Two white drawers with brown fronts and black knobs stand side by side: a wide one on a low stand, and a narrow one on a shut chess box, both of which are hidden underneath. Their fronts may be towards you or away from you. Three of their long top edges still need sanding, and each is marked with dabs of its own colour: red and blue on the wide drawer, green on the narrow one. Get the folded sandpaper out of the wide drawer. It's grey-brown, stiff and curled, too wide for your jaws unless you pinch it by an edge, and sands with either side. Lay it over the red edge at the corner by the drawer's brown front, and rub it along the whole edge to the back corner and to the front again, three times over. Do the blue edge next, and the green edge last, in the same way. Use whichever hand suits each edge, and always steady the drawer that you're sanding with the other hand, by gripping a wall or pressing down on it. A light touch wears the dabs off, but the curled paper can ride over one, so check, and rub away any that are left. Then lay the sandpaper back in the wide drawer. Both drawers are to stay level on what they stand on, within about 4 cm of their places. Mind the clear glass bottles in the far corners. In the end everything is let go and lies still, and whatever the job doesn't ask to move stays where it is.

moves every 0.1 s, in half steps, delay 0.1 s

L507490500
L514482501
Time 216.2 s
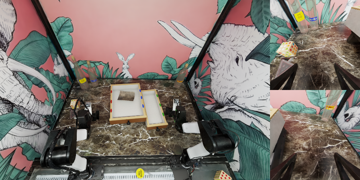C550 R586702379511545589599487495095 L423702367488545588599508509094

L530460503499494494495
L545436507500490487495
L554422511500480477491
L550426507496470469494
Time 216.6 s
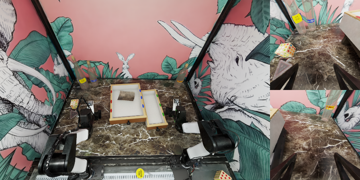C550 R586702379511545589599487495095 L430696367490545589599505509089

L546446499487462460491
L539460495483458457494
L539464492481456455491
L540464490482454454494
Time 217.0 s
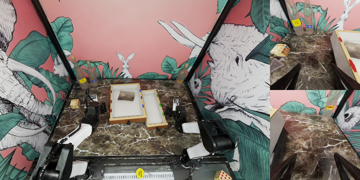C550 R586702379511545589599487495095 L441685370488549587597487520077

L543464490484454455491
L543470490483454457494
L544482491480454457491
L547486491480454457494
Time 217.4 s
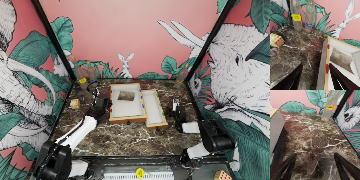C550 R586702379511545589599487495095 L452675372487555582587466537066

L550488490480454457491
L550486490481454458494
L552488491481454458492
L552492491481454458495
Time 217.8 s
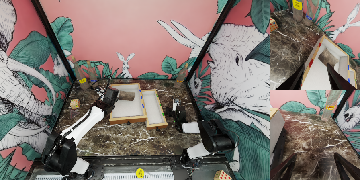C550 R586702379511545589599487495095 L464670374487564576569451553056

L556496492483454460500
L556500492482454461500
L558506494482456461500
L559508495482458461500
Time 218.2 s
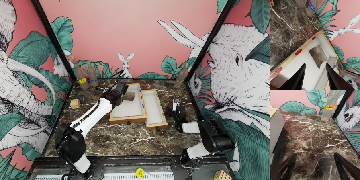C550 R586702379511545589599487495095 L476666377489570570545440567052

L562518497482460461500
L570524500481464463500
L565542504482470471500
L554552506484476478500
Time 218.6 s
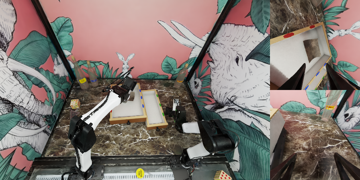C550 R586702379511545589599487495095 L489666381492575566520437575052

L533548500487482488500
L514540501489488494500
L503532502494494498500
L498532506496496499500
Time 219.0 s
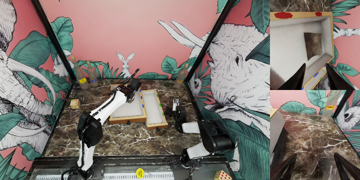C550 R586702379511545589599487495095 L494673383493578562509439579052

L497534508
L495542504493498502500
L493542502492498504500
L490540503492498504500
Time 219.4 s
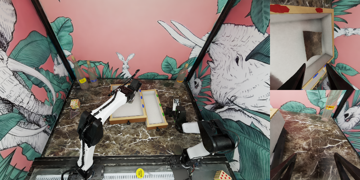C550 R586702379511545589599487495095 L495675384494578562508438578052

L488538503492498504500
L486538502494498505500
L487534500494498505500
L488534499492500507500
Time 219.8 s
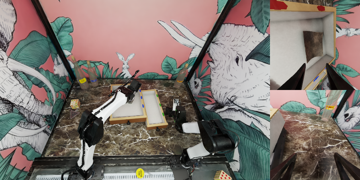C550 R586702379511545589599487495095 L495678385494578562507438578052

L489530502492500507500
L488530499492500507500
L487528498492500507500
L488524496492500507500
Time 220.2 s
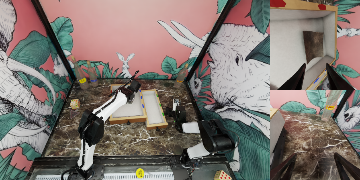C550 R586702379511545589599487495095 L495679386494578562507438578052

L488524496492500507500
L489522494492500507500
L489522494492500507500
L489522494492500507500
L490516493494500505500
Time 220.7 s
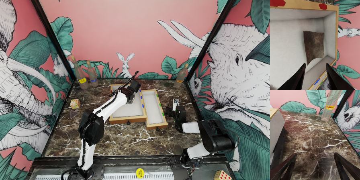C550 R586702379511545589599487495095 L495680386494578562507439579052

L492510494495500504500
L495504496
hold
hold
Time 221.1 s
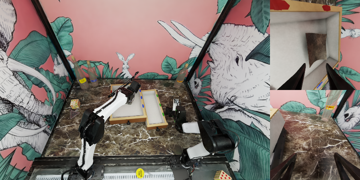C550 R586702379511545589599487495095 L494682385492580560508441580052

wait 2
L502510501500502500500
L502522501500504503500
L500534503
L502538507
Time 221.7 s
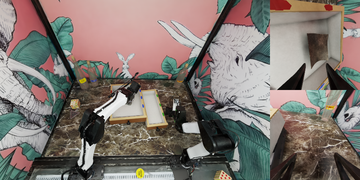C550 R586702379511545589599487495095 L493684384491581559510442581052

L504532511
L506522515505500496500
L506512515505500496500
L506508515505500496500
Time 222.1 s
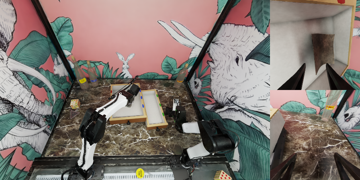C550 R586702379511545589599487495095 L493690384491581558511443582052

L506508515505500496500
L505512514
L505516514
L505514514
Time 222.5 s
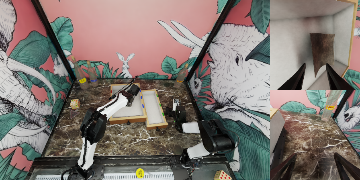C550 R586702379511545589599487495095 L493692386491581559511442581052

L504508511
L504502508
L505498506
L504498505
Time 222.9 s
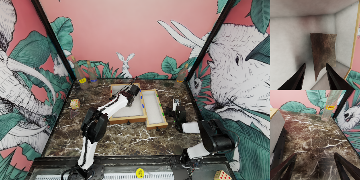C550 R586702379511545589599487495095 L493694387491581559511442581052

L504498505
L502498504
L503498502
hold
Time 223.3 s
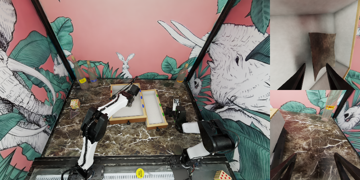C550 R586702379511545589599487495095 L494693387492580560510441580052

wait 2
L501500508
L502500517
L502500517
L504492521
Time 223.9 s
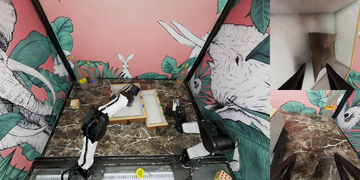C550 R586702379511545589599487495095 L494695388492580559510442581052

L506486522
L506486525
L504488518
L502490517
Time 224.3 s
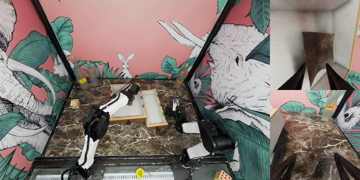C550 R586702379511545589599487495095 L494695391492580560510441580052

L502490517
L504488515
L503490510
L502490504
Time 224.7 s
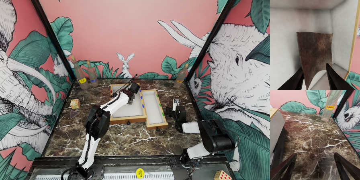C550 R586702379511545589599487495095 L495695393492580560510441580052

L502490504
L502488504
L502488504
L502490504
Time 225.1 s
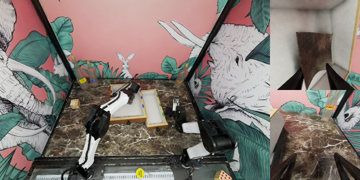C550 R586702379511545589599487495095 L495694394492580560510441580052

L502496501
hold
hold
hold
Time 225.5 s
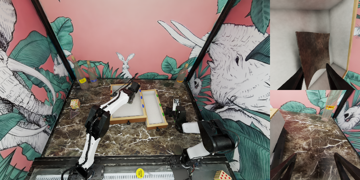C550 R586702379511545589599487495095 L495694394492580560510441580052

hold
hold
hold
L499502494500500500484
L497506490500500500484
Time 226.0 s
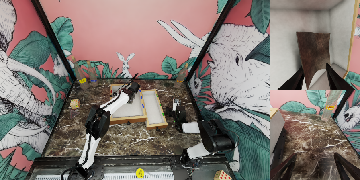C550 R586702379511545589599487495095 L495694394492580559510441580048

L498510483500500500476
L497516478500500500484
L497508475503500500479
L499492479505500496487
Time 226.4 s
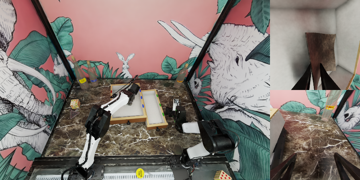C550 R586702379511545589599487495095 L494698392491581558511443582018

L497486480505500496486
L497500475498500499493
L495508471493500502500
L496508472493500502500
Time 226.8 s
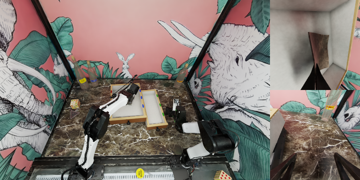C550 R586702379511545589599487495095 L494694393493577563509438578001

L496488472493500502500
L496468472493500502500
L495440474493500502500
L498414476494500501500
L502400484
